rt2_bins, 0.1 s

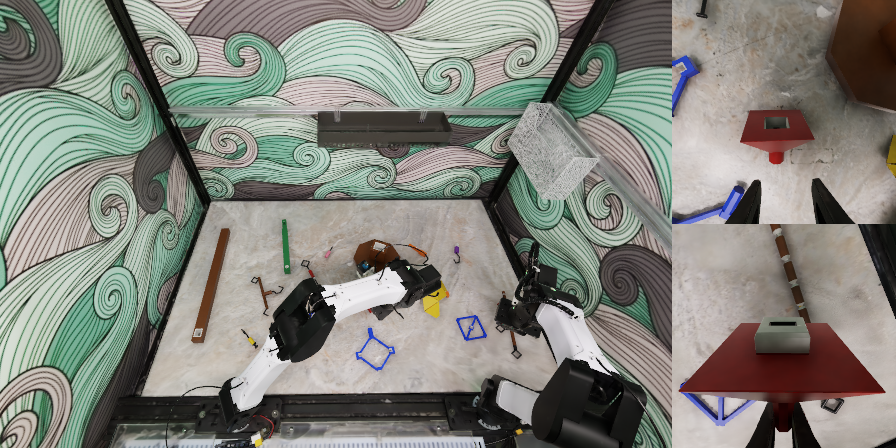R 200 -401 70, 21 -13 -97, -49 -87 1, 12. L 265 -48 78, 38 20 -90, 61 -79 8, 39. Camera -135 75 876, 65 -1 -76, -1 -100 1

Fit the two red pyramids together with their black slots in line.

0 129 126 129 127 127 128 255 127 126 126 127 129 129 151
